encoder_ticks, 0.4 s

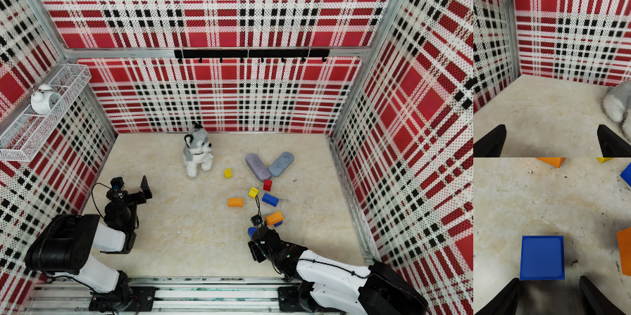R joints 50 59 12 -6 16 16, 190 -151 17, 58 27 -77, 45 -89 3, 59. L joints 0 92 11 79 -11 -4, 370 333 141, 98 18 -3, 18 -98 6, 95. Camera -119 -73 887, 63 1 -78, 0 -100 -1
2613,2722,2187,1976,2224,2229,59,2046,3094,2174,2949,1923,2006,95

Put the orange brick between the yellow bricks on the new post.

2580,2730,2353,1830,2193,2139,60,2046,3094,2174,2949,1923,2006,95
